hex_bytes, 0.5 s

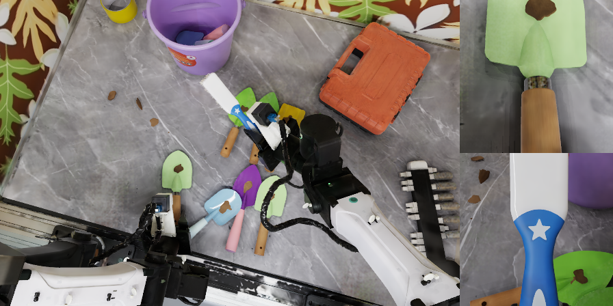R 47 631 196, -65 50 58, 67 0 75, 22. L -135 736 10, 4 75 66, 100 -5 0, 42. Camera 756, 0 98 22, 100 0 0

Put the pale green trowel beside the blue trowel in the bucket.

800800800800800800FFF8008008008008008008FF
